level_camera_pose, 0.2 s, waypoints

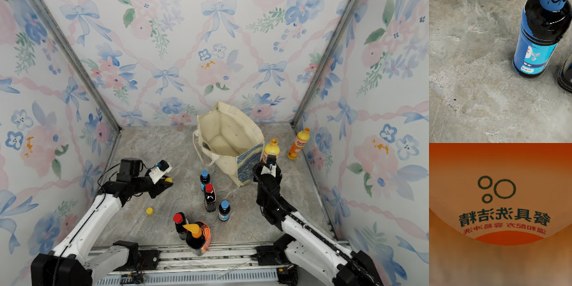R 224 679 410, 28 15 95, 96 -8 -27, 47. L -204 737 353, 63 66 41, 57 -3 -82, 31. Camera 918, -1 80 61, 100 1 0
R556670353528515595596492473047 L449684338563566541557497418031

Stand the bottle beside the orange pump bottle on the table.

R563670358533510594595497467003 L449693341568563538550499413000
